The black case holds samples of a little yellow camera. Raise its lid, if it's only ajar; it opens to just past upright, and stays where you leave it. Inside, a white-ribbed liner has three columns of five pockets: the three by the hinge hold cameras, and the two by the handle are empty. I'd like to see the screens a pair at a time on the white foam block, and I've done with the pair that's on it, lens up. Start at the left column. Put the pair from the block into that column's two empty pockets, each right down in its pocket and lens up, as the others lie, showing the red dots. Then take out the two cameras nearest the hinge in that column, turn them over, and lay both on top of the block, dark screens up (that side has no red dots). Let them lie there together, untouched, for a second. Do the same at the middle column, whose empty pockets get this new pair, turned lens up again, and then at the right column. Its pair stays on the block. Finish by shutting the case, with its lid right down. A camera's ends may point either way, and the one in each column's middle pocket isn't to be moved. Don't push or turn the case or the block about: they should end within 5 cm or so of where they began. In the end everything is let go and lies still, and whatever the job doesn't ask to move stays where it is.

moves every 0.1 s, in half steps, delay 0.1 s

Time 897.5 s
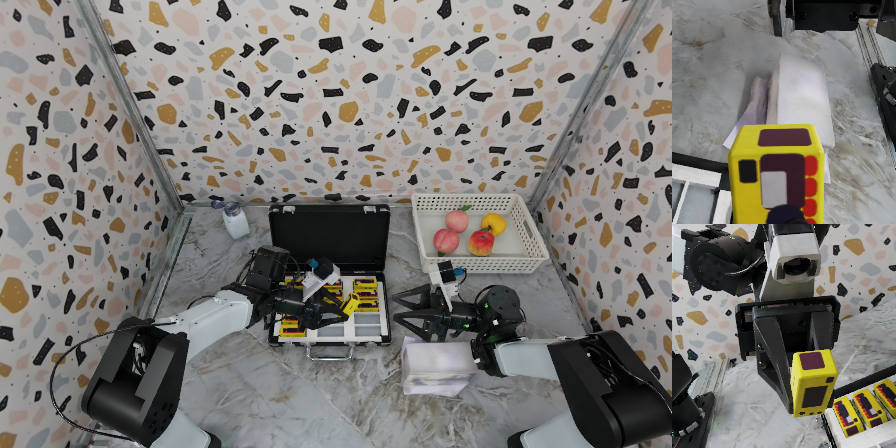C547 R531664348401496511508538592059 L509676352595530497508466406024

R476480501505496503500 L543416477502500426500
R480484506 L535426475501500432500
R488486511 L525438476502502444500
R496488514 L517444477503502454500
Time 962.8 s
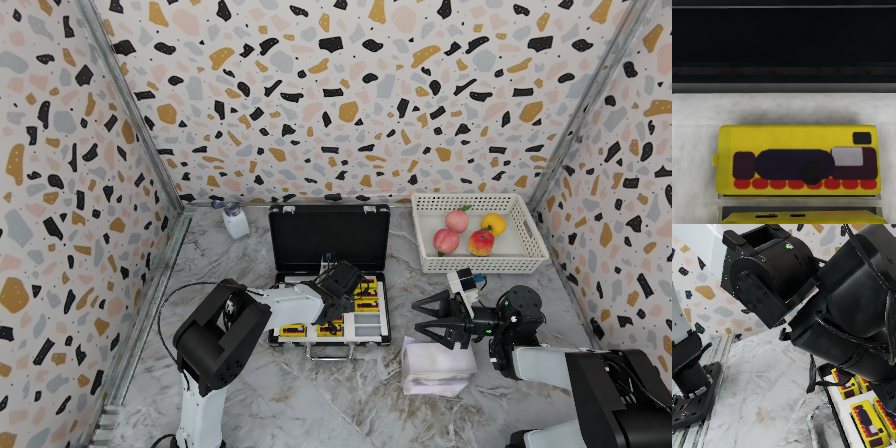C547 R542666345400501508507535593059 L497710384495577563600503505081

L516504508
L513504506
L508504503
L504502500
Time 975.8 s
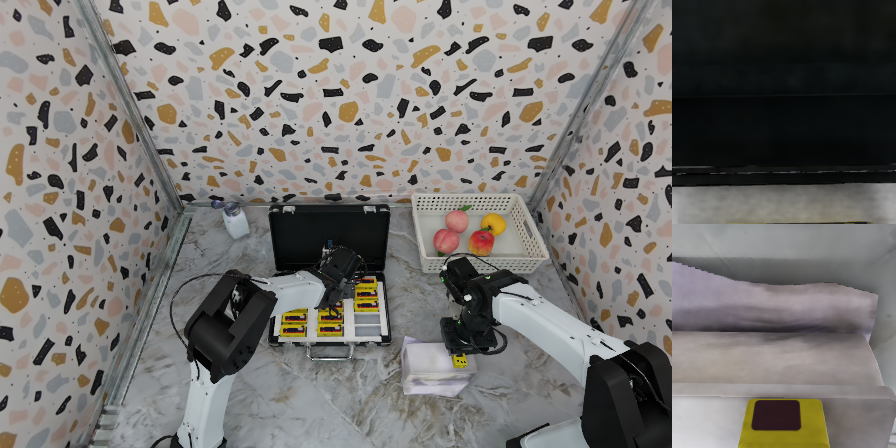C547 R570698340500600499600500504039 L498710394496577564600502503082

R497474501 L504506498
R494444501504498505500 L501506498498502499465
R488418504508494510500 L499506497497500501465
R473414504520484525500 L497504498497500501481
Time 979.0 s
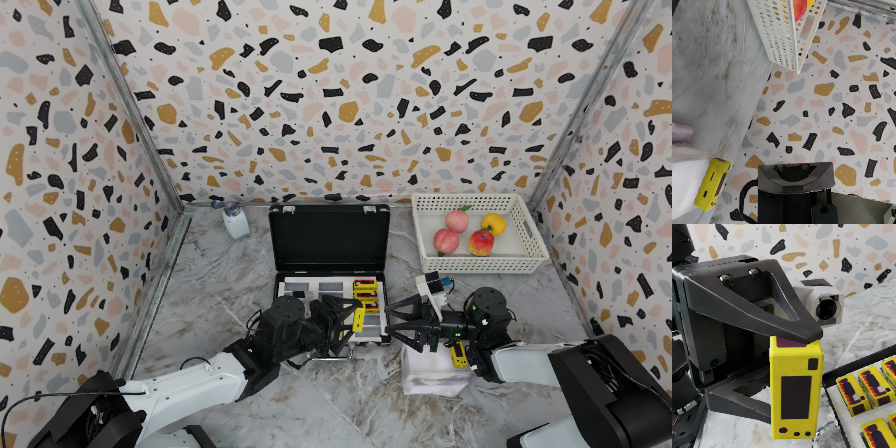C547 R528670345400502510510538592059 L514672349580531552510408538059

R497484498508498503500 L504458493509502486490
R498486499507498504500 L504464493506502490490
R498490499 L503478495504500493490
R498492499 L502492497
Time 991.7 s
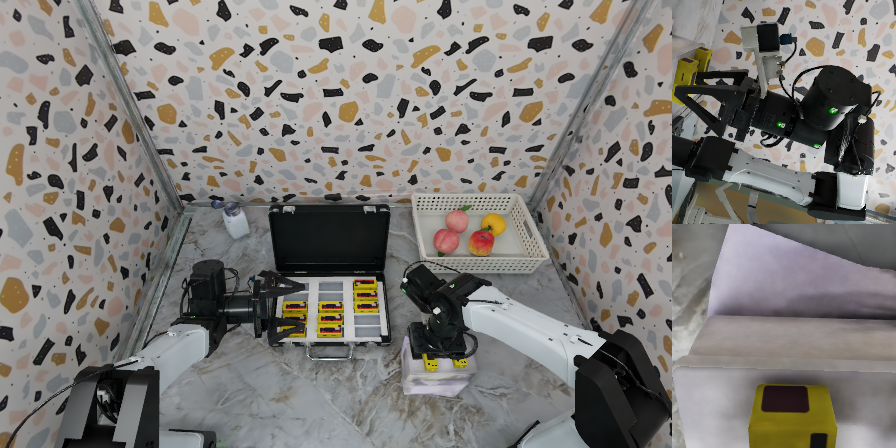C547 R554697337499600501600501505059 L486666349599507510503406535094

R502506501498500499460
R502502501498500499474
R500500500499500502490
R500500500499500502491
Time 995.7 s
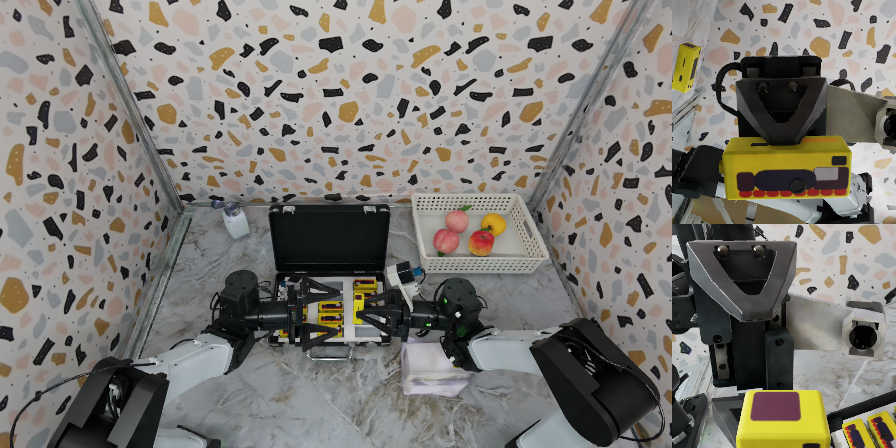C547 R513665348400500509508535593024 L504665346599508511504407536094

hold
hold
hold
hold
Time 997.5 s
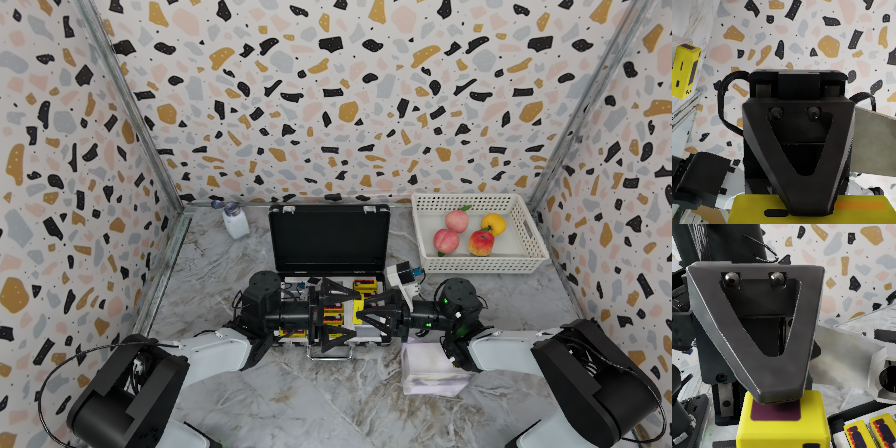C547 R513665348400500508508535593024 L514667346599509508506407537094

L504482509
L502490504503500499460
L502496501502500501460
L500500500500500500471
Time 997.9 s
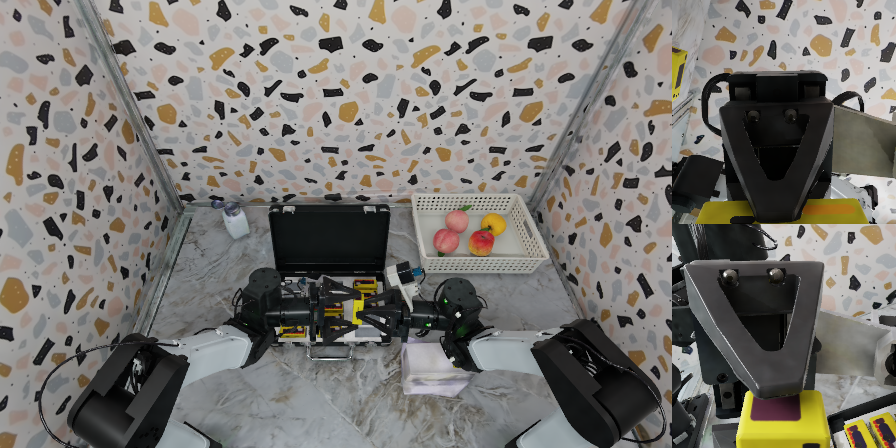C547 R513665348400500508508535593024 L514665347599508509504406535068

L500502500499500502488
L500502500499500502489
L500502500499500502489
hold
hold
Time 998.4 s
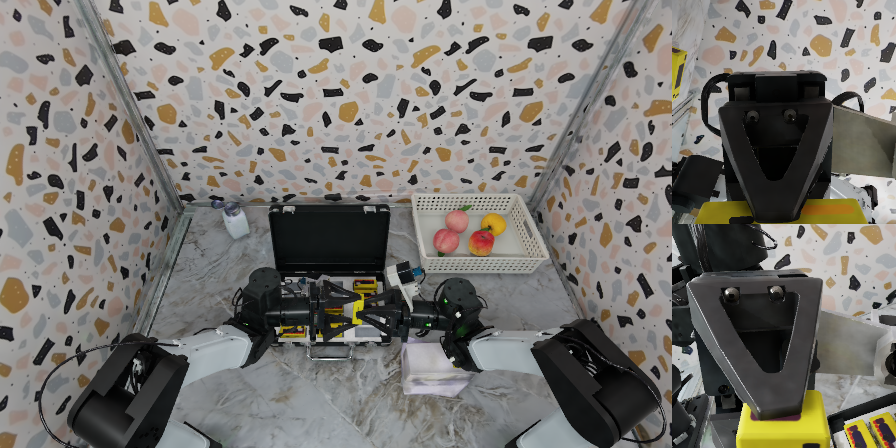C547 R513665348400500508508535593024 L514665347599508509504407535060

R500500500501500498536
R500500500501500498536
R500500500501500498523
L501496498
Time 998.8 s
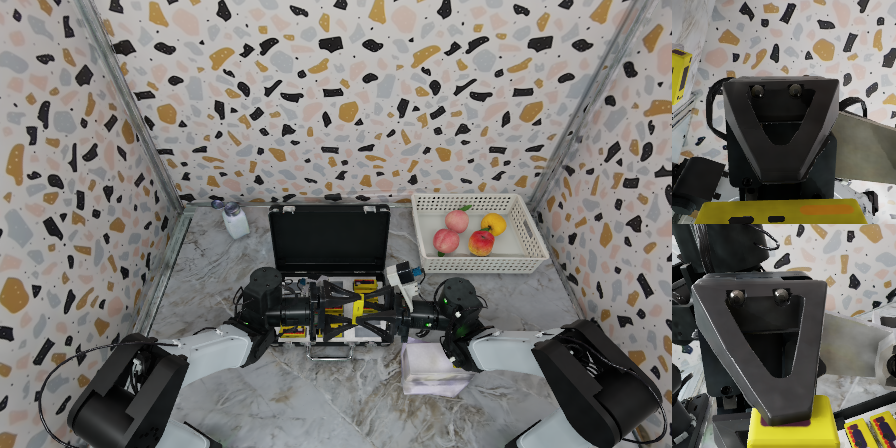C547 R513665348400501508508536593059 L514666348599509509505407537060

L501494498
L501494498
R520500498 L485494502
R539500499 L472496503504500500490
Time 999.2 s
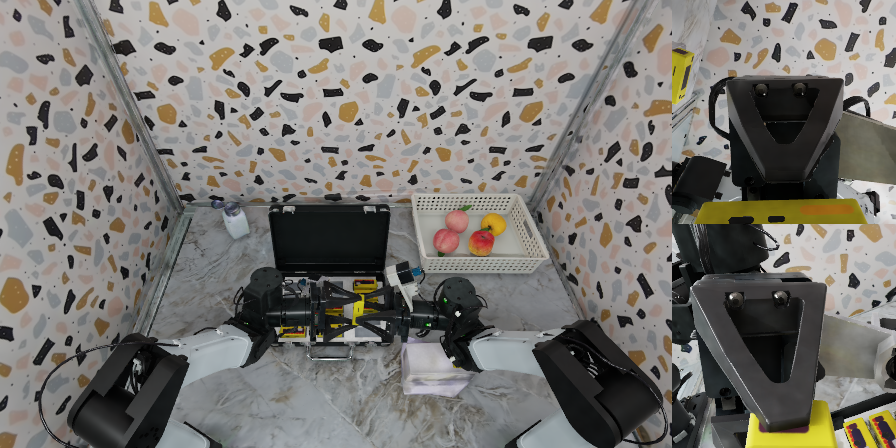C547 R513665348400501508508535593059 L514666348599509509505407537060

R572508491490508486500 L476508508509504520490
R599524482476518471500 L482524510511506538490
R601538472461526454500 L500540512511510557490
R592558466447530442500 L504562509509510572490
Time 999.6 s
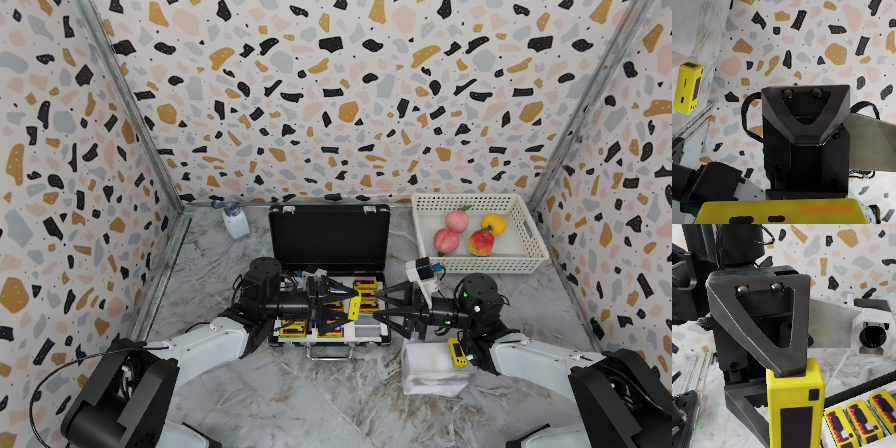C547 R526659348402507518520533592059 L513664352598519509516405528060

R583586470431536433500 L506588506505508581490
R585596474424542426500 L506610502503508589490
R593596469422546422500 L500620500499506594490
R597590462424548421500 L493614503501504595490
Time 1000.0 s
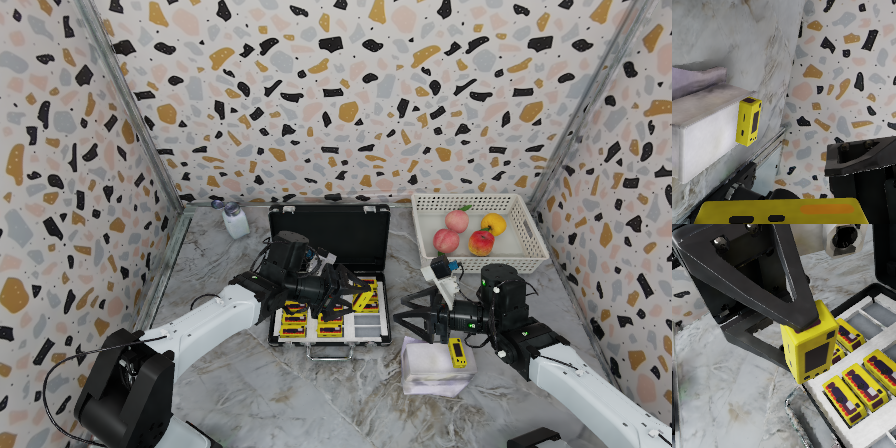C547 R535661346410534529542543580059 L517668355588547509545413519059

R601590457426548422500 L490602508505504593490
R602586455429548422500 L486596510508502592490
R602578455432548424500 L483594513508502592490
R601570457432548424500 L480592513509500594490
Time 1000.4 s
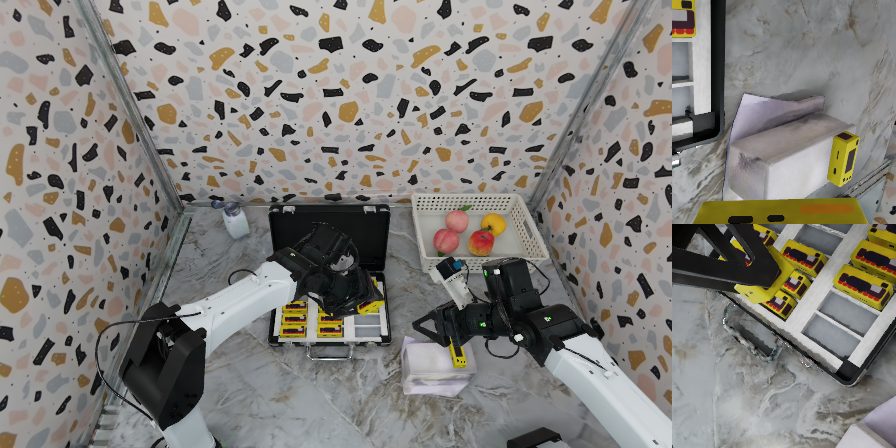C547 R547668343435569532572542555059 L522678358563577511576436511060

R599566459435550428500 L476588516508500588490
R598560461438548430500 L470586517508500585490
R591556461446544435500 L464582515506498577490
R582552464452542441500 L463576514506498573490
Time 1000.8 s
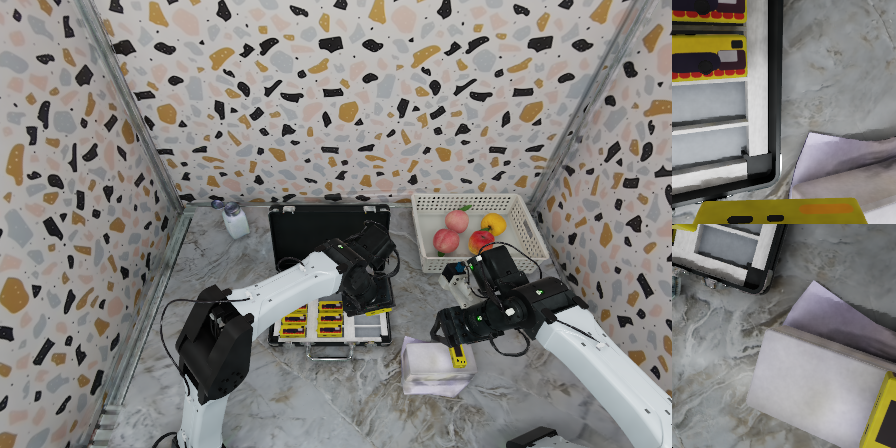C547 R559675339468593520593526528059 L526687361532593516594467504060

R570550468460536451500 L459572512504498562490
R560548476466532457500 L461568513503498554490
R545544486475524468500 L460562510500498540490
R533540493482516477500 L464554508499498532490
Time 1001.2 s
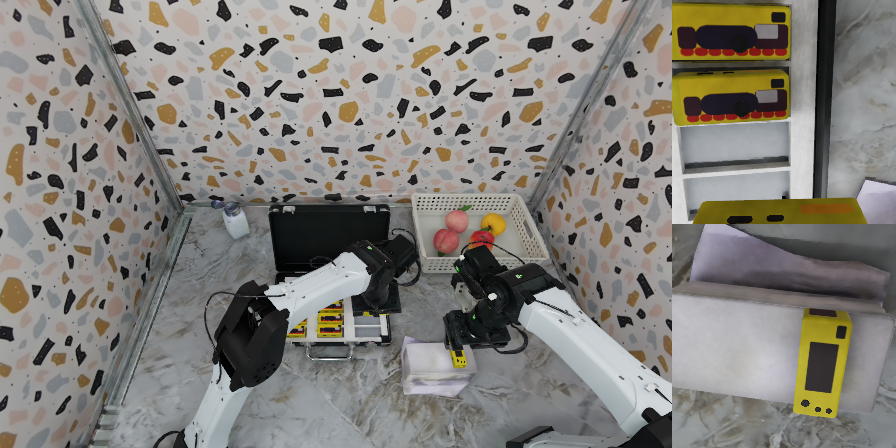C547 R567681336491599506599508510059 L526695364510597520599490503060

R521528492486512484500 L466538502497498524490
R515524491488508490500 L473528497495498518490
R514520490488506493500 L474522496498498515490
R512518489490506494500 L475522494496496514490
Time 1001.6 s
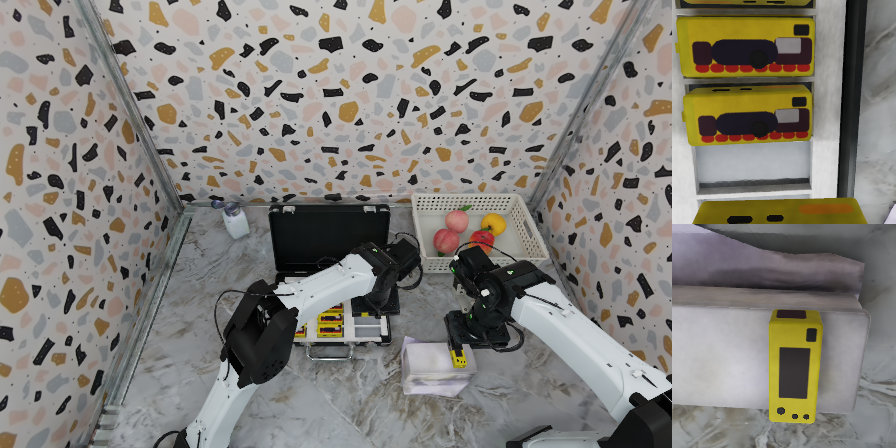C547 R569683337497600504600503506059 L525698366504598521600495502060

R512518489490506494500 L475524494496496514490
R510518488490504494500 L477524492496496514490
R510518488490504494500 L479522492494498513490
R507514488493504496500 L484520492494498510490
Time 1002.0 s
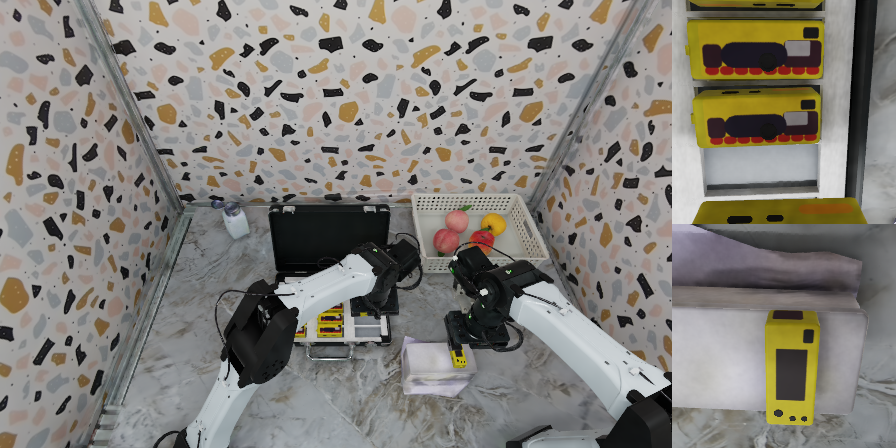C547 R570684337498600502600502505059 L524699366502598521600498502060

R505508492 L487512494496498507490
R503502495 L495504497
hold
hold
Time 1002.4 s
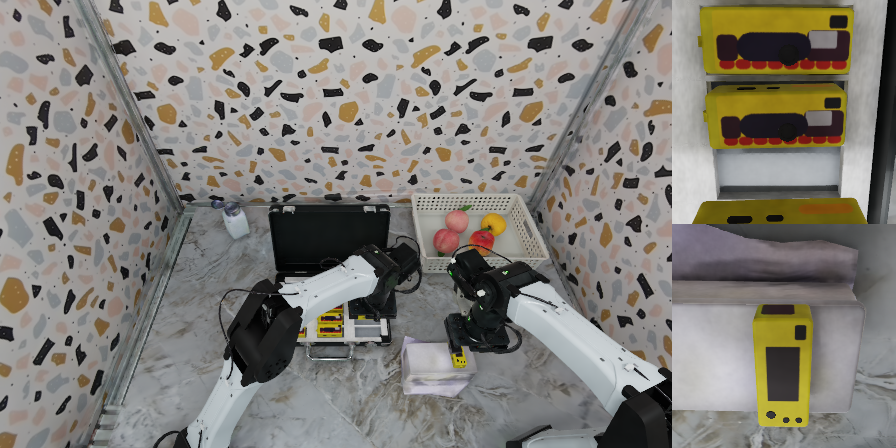C547 R570686336499600500600501504059 L522701365498598519600502503060

hold
R499518509 L502514508503502495490
R498536518 L501528517505506492490
R497554524500498500500 L501534513504508493490
R493560533 L506520516504506493490
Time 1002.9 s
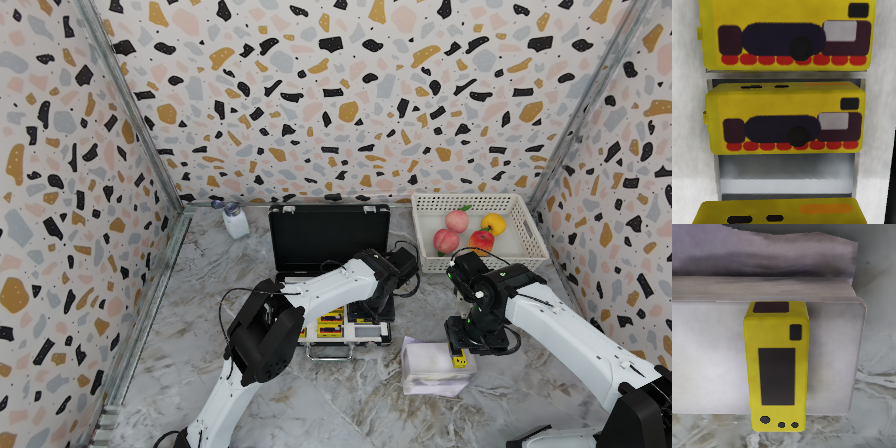C547 R571689335500600498600500503059 L521705364496598518600503502060

R492550531505496503500 L513504517504504493490
R492536528508496503500 L510504514503504495490
R492522523510496504500 L505504510
R493516519508496503500 L504504509
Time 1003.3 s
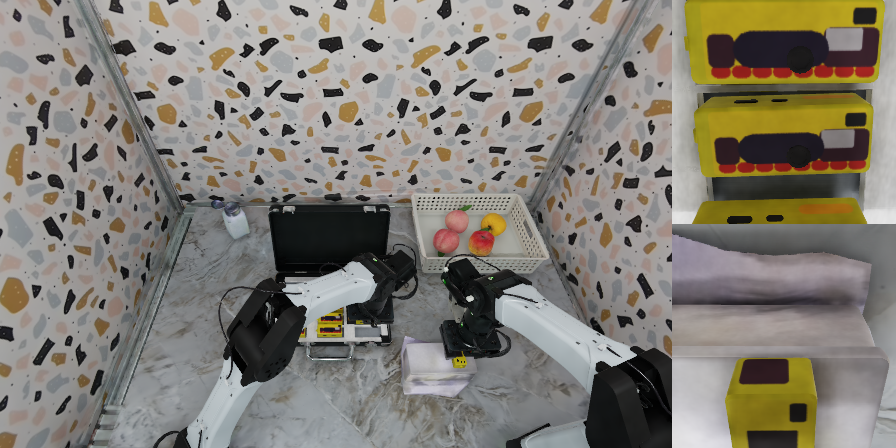C547 R571696337501600497600499503059 L521707365498598520600502501060

R495512516505496503500 L503504507
R496508514 L503506507
R495506511 L501506506
R496506510 L501506506
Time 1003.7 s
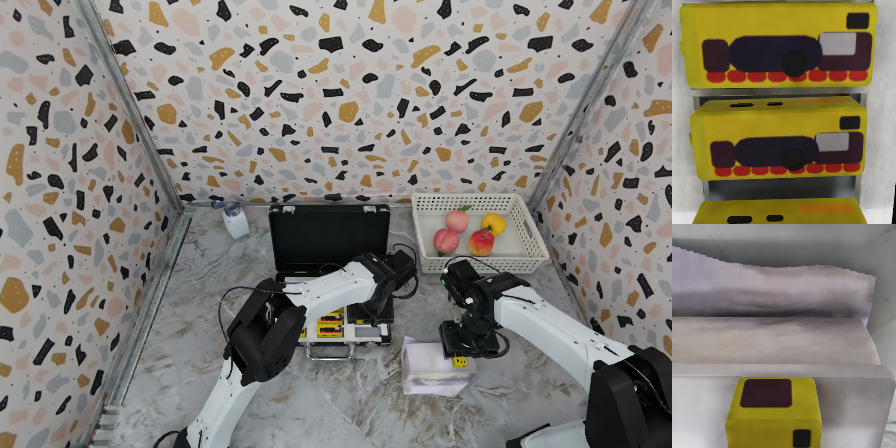C547 R570698338500600498600500503059 L522707366498598520600501501060

R496504510 L500506504
R496506507 L499506502
R496504507502498501460 L500506500
R497502505502498501460 L501504498
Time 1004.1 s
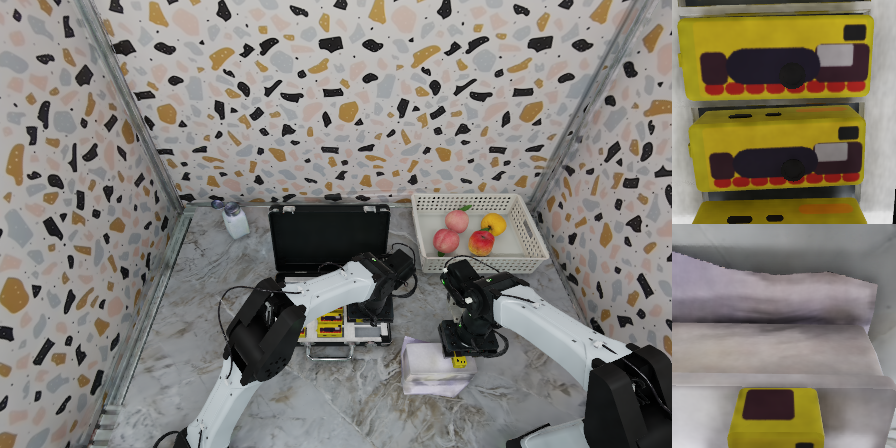C547 R570698339500600499600500504050 L522707366499598521600501500060

R499500502502500501474 L501508498
R500500500500500500490 L499510497497500501490
R500500500500500500491 L499512497
R500500500500500500491 L499514497496500502490
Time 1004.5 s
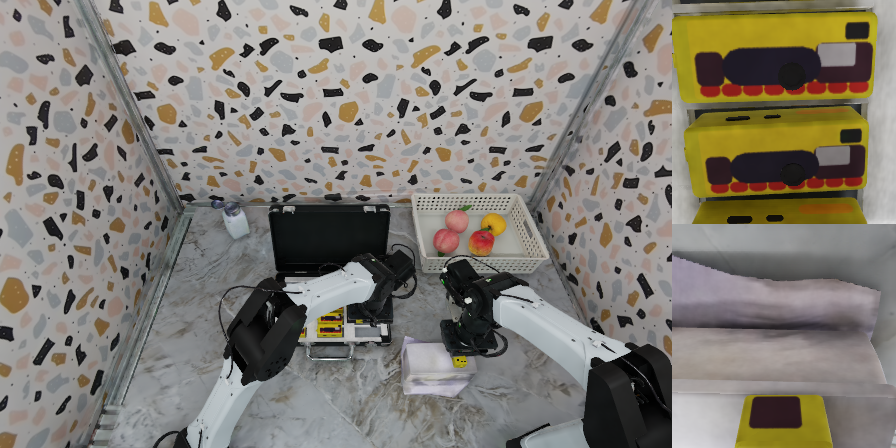C547 R570698339500600499600500505025 L522709366499598520600501500060

L499512497
L499510497
L498504499
hold
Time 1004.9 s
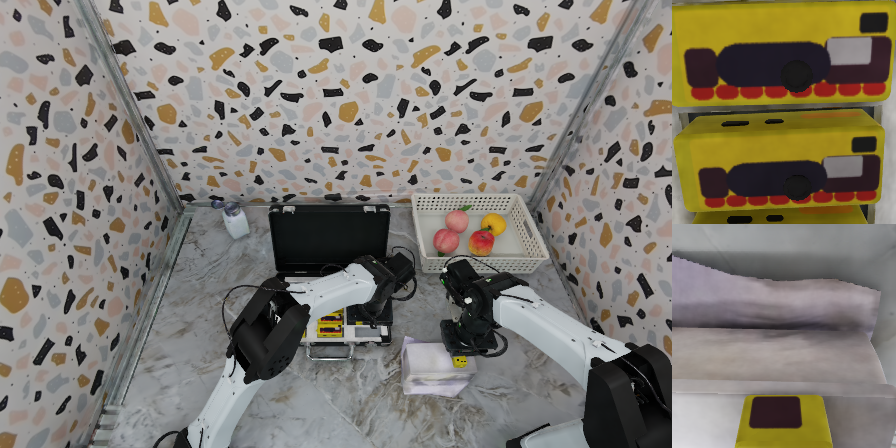C547 R570698339500600499600500505025 L521711366498598519600502499060

hold
hold
R500480500 L500498500499500502514
R500462500 L500500500499500502514
R482430505510494511490 L499480497500500500511
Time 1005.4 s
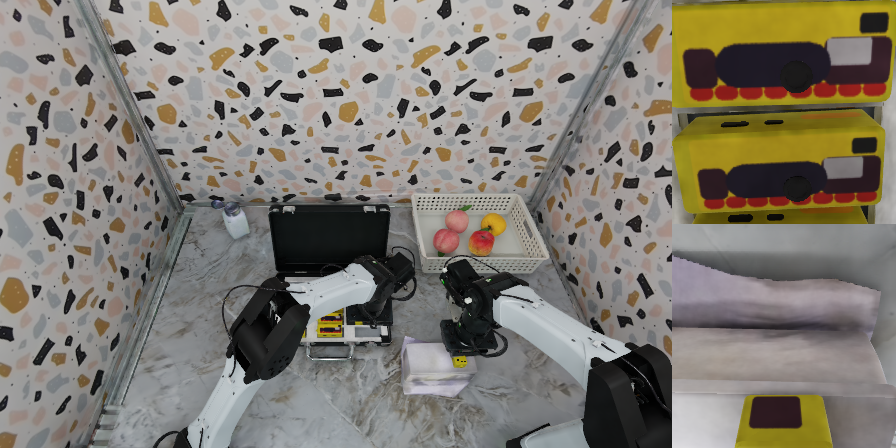C547 R570698339500600499600500505025 L521711366497598519600503500066

R464404508518486523490 L509460494
R437404510531474541490 L502422485497498482500
R419414508538466555490 L500384478495496464500
R405432508541458562490 L487364468491492440523
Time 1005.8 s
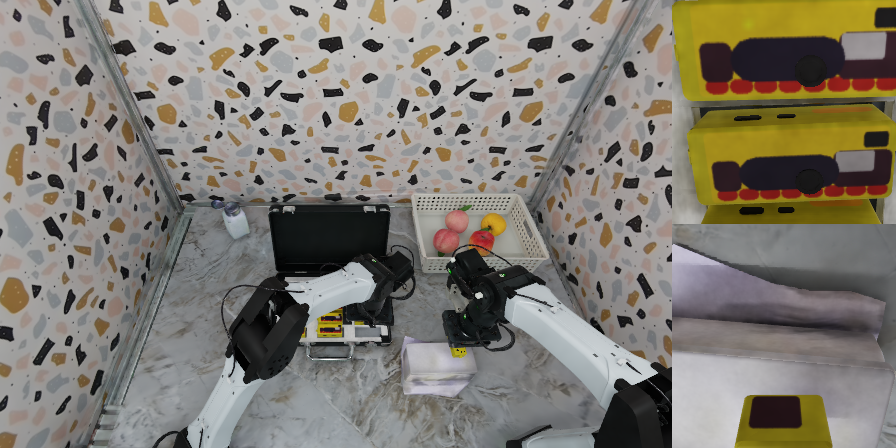C547 R566687341490599509599509511025 L520709365499599517600501500072

R394446514545454567490 L476358466491488421523
R387454518546452569490 L476376463488488410513
R381450524551452573490 L488394466487490404500
R377440529556450576490 L501404468487492402500
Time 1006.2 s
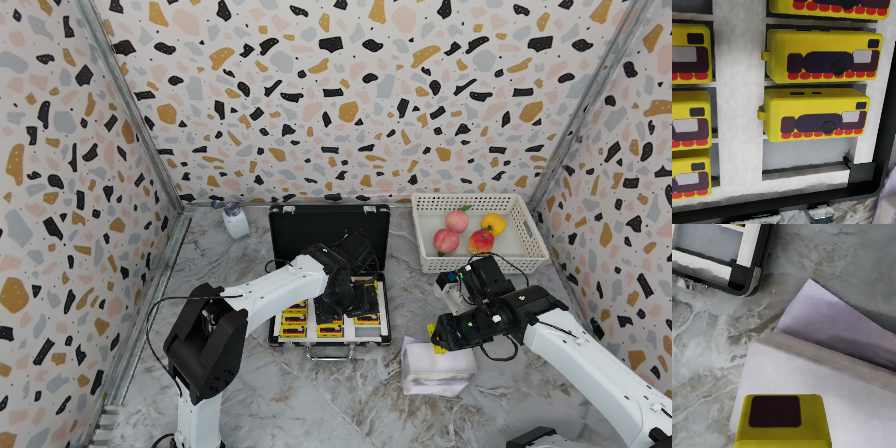C547 R555683341460589521589532532025 L511693359529595511595470509094

R375430530559450578490 L508402469487494397500
R375420530563450580490 L508392469488494395500
R376412528565450581490 L505384470492494393500
R380404526566450580490 L504378472494494397500
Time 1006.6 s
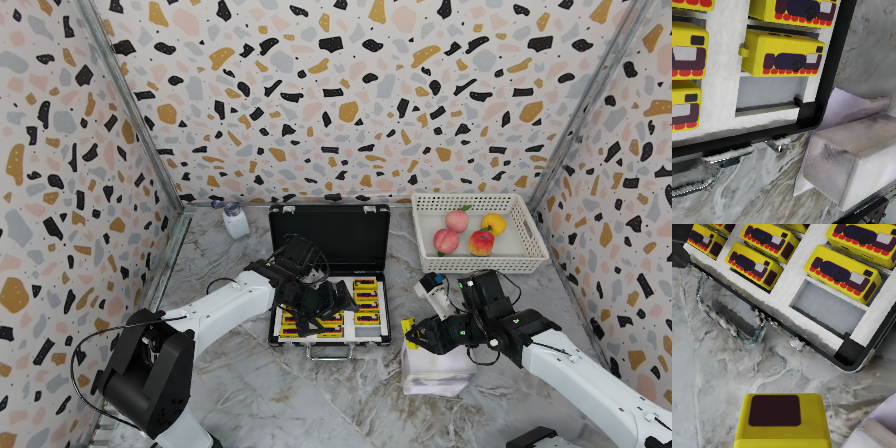C547 R540682343431567526568549556024 L505687353565576506573436523094

R385400524566452580490 L502378471496496398500
R395402521562454575490 L506380475498498406500
R406402514559458571490 L506384475500502415500
R421402509555464563490 L510390480504504427500
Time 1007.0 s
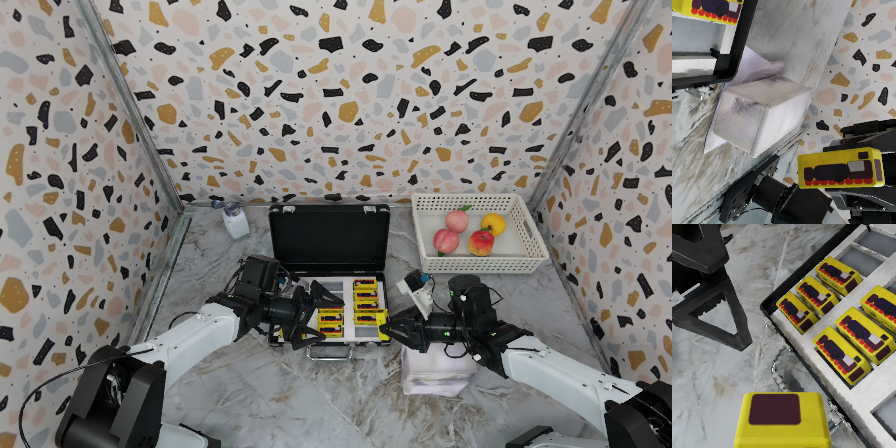C547 R526678347410537522540551576024 L501679349590543510537414536094

R432402502552468557490 L511394483507504436500
R447408497547472549490 L516404486510504450500
R459418493541476543490 L518412490513504461500
R473432490532482532490 L516422494515504472500
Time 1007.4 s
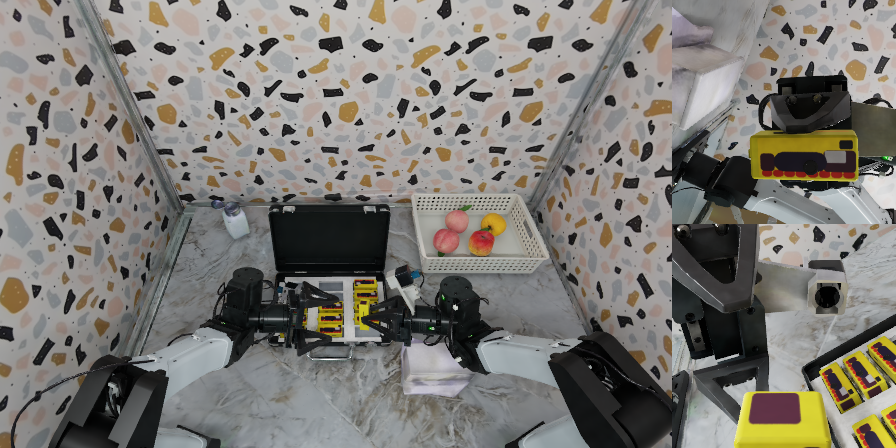C547 R516673349402514514519544588024 L502673347597519511513410541094

R483440489524486522490 L511438493515506481500
R490448486518490516490 L508452491513506487500
R490458489514492511490 L507464488511506490500
R492464490512494510490 L507470488510506492500
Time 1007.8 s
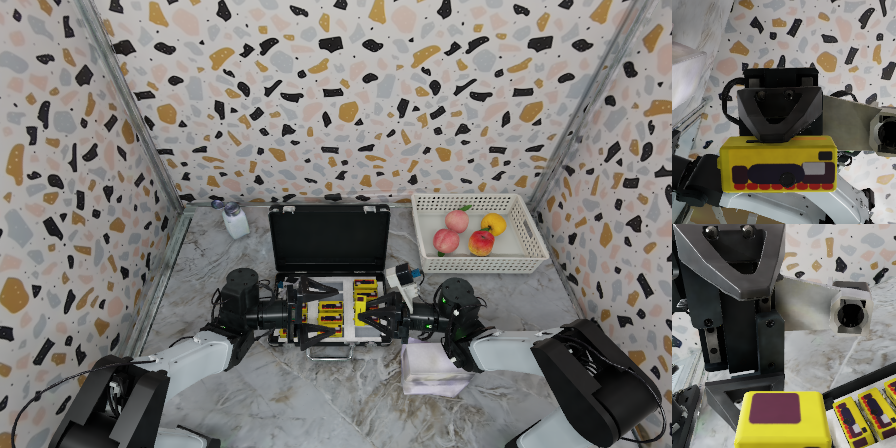C547 R514669349401505511512539591024 L503667348598512513506408539094

R492468490511494509490 L506472487509506494500
R494472494510494506490 L505474489509506494500
R497480498507496504490 L502480494508504495500
R497486501 L502486497506502499500
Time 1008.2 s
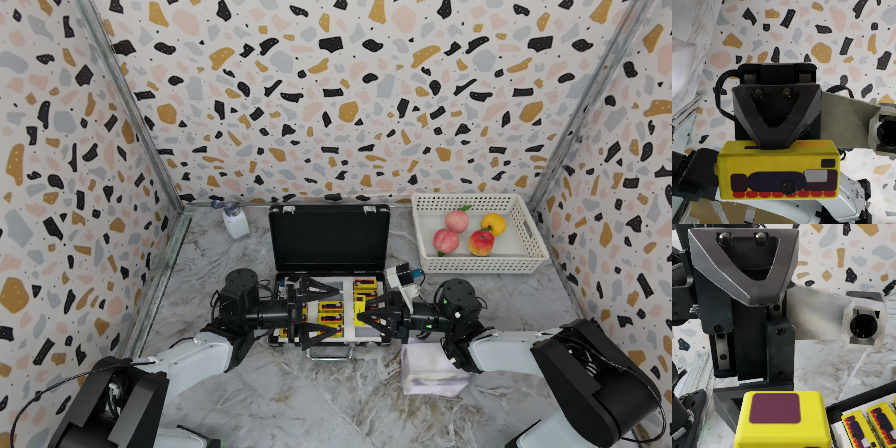C547 R514667348400502509509537593024 L503665347599509511504407537094

R499488502 L501494498
R499494502
hold
L500504504
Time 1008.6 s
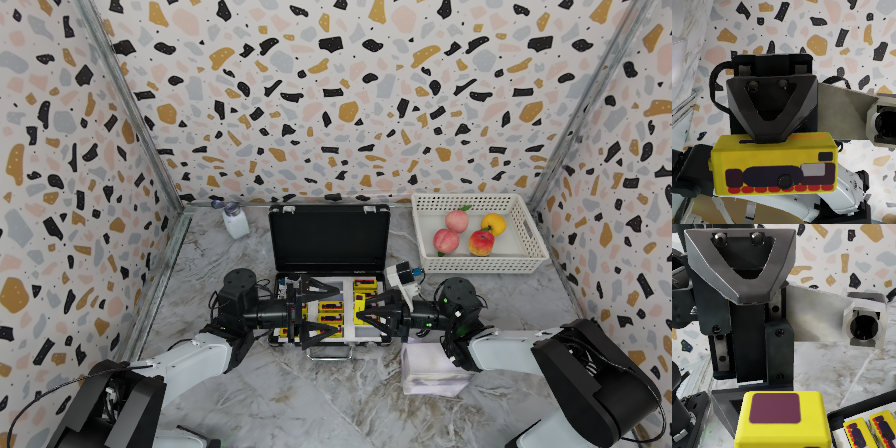C547 R513665348400501508508535593024 L503664346599508510504406535094

L500502504
L500500504
L500498504
L501498503
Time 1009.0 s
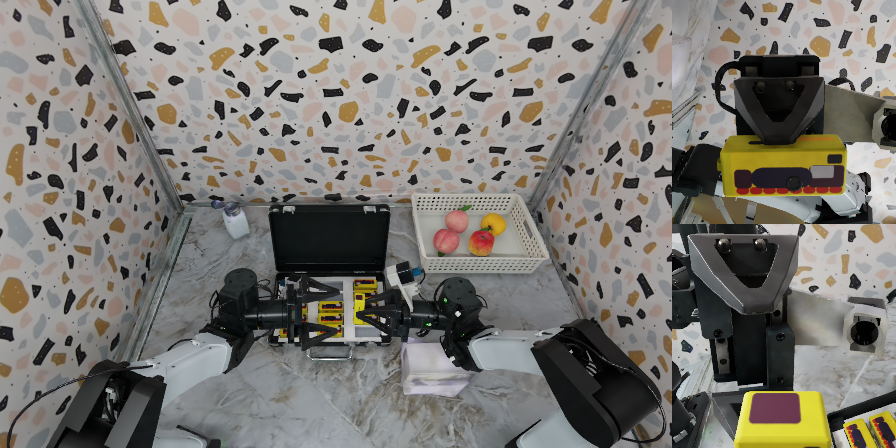C547 R513665348400501508508535593024 L503664346599509510505407536094

hold
hold
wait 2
L516500505501500498500
L532500509
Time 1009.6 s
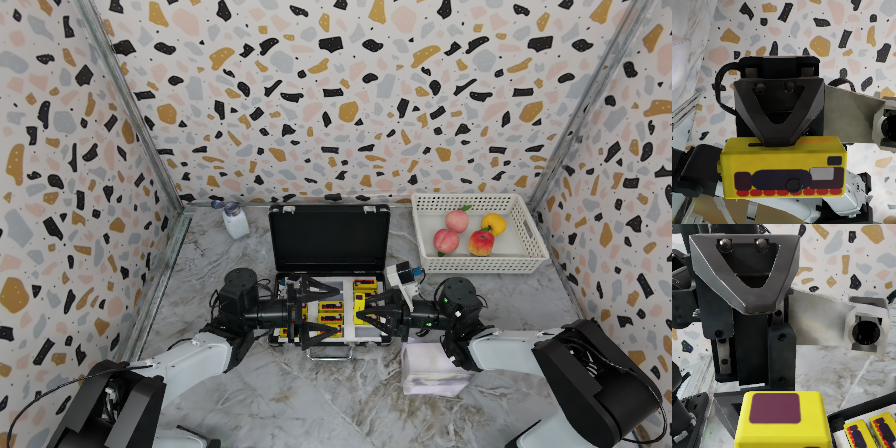C547 R513665348400501508508535593024 L504664346599509510505406535094

L545502512499502497500
L548502514
L538500515
L530498512
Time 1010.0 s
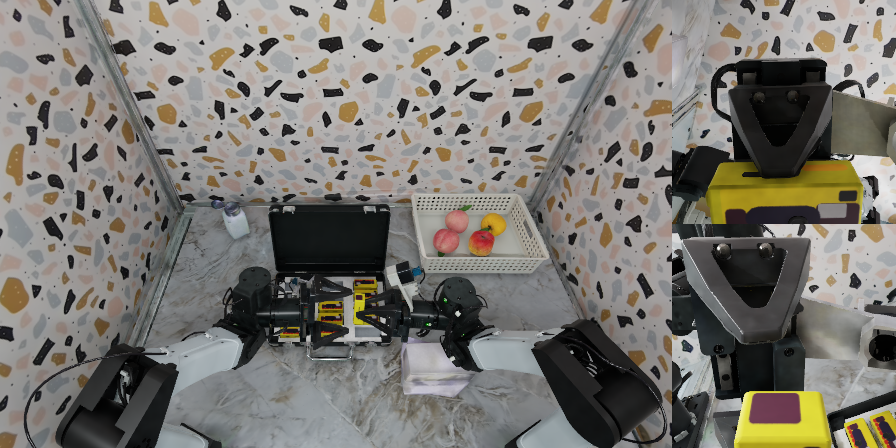C547 R513665348400501508508535593024 L510665346599509507506406535094

L521498511
L515502510
L509502508
L507502507
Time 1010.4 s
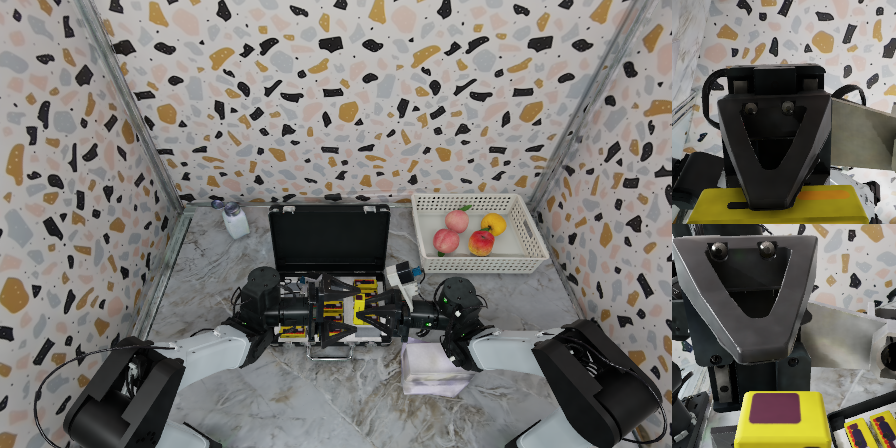C547 R513665348400501508508535593024 L514664347599508508505406534094

L506502506
L504502505
L504504505
L504504505
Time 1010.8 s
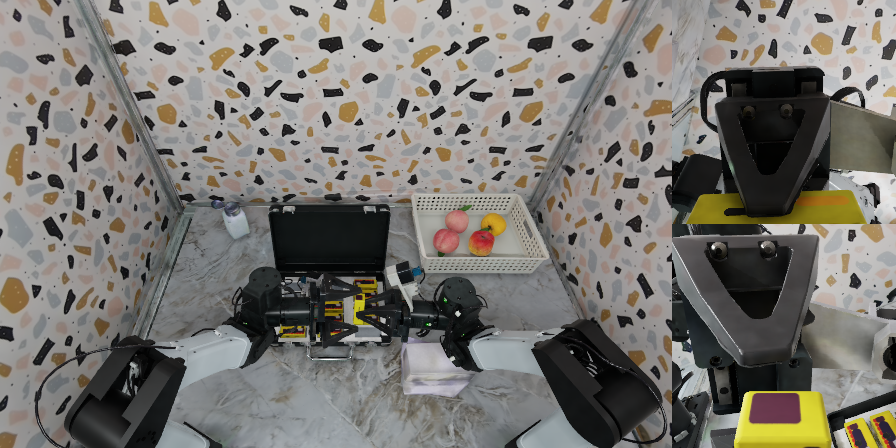C547 R513665348400501508508535593024 L514664347599508508505406534094

L502502504497500501460
L502500501500500500460
L502498501500500500471
L500500500500500500488
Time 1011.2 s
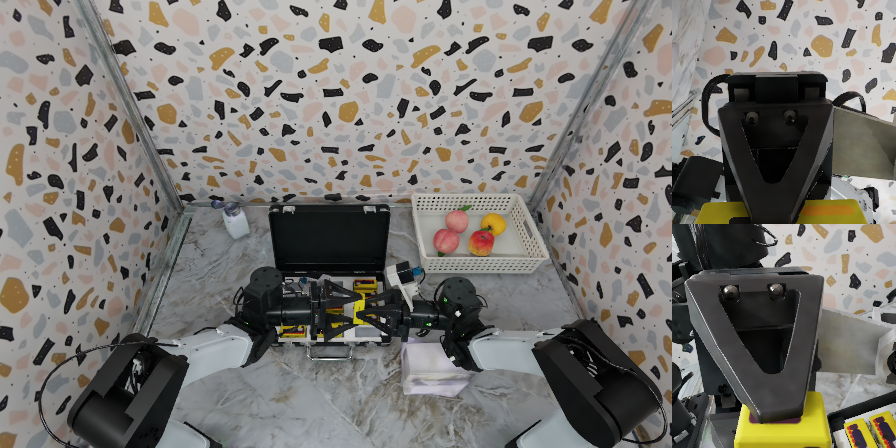C547 R513665348400501508508535593024 L515665348599508509505406535060

L500500500500500500488
L500500500500500500489
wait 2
R500500500500500500536
R500500500500500500536
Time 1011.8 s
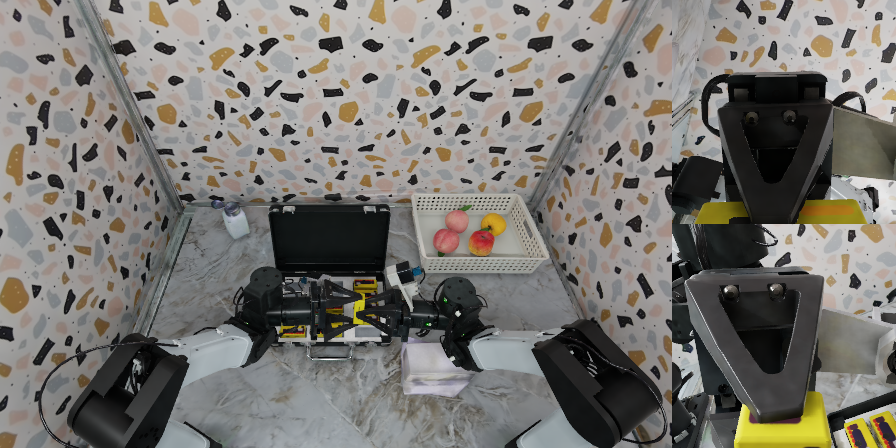C547 R513665348400501508508535593030 L515665348599508509505406535060

R500500500500500500523
hold
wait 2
R509500501 L485504502501502506490
R517500499 L471506505504502509490
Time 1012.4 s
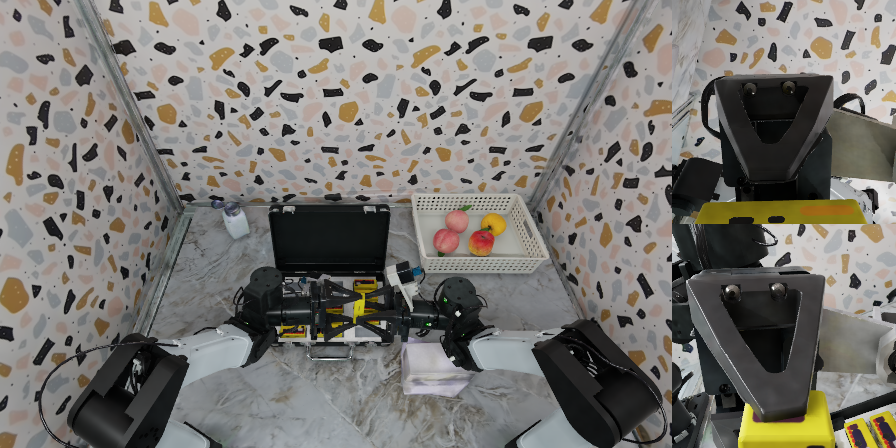C547 R513665348400501508508535593059 L515665348599508509505407535060

R534502498 L477524502508506536490
R550504496 L487540501514508556490
R570514495 L504554493519514578490
R580518489497500498500 L506582487518512592490
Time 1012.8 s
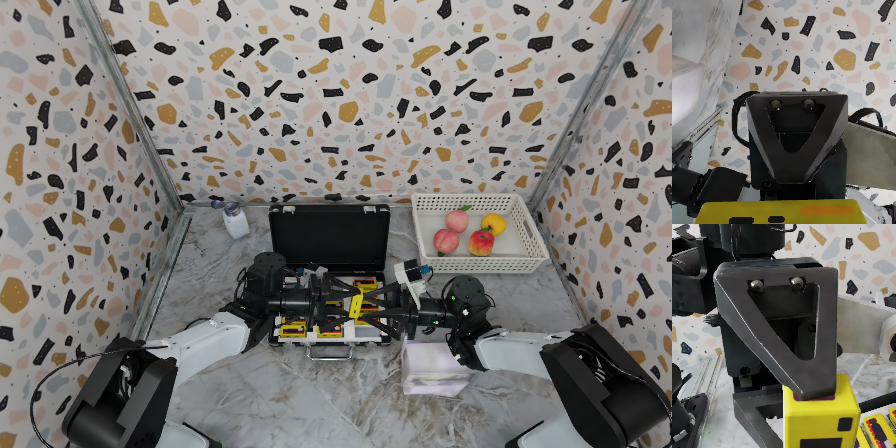C547 R518663349400500509508533594059 L514665352597522510518406529060

R585518485 L505610477512514605490
R584516483496498500500 L496630481508510611490
R578514481 L486632484510508615490
R572518479496496500500 L480620487513508615490
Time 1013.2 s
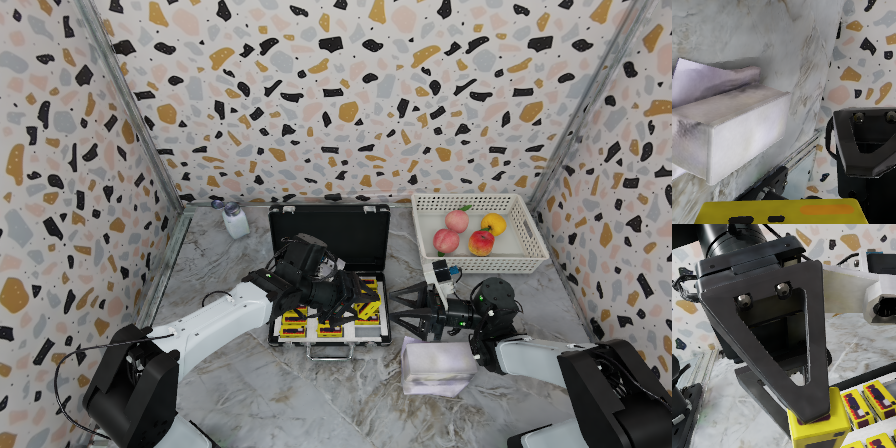C547 R532664349401500513512533594059 L521672352580559509557420517060

R563516479496496500500 L475608491515508611490
R559516478496496500500 L471600498516506609490
R551514480496496500500 L463594503516506602490
R547514482496496500500 L459588505514504597490
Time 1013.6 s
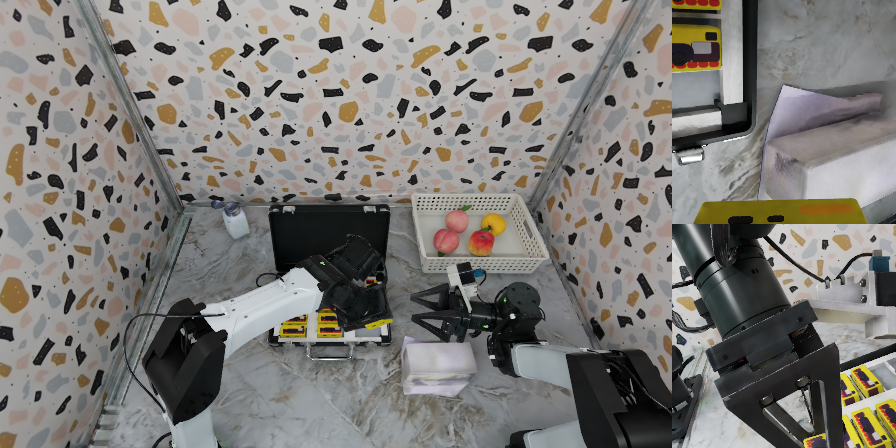C547 R542664349401500514513533594059 L526685352545589512589454506060

R538514481496496500500 L452580508513504584490
R534516484494496498500 L451574509511502573490
R526518486491496499500 L450562508505502555490
R522520488490498501500 L451550509502500542490
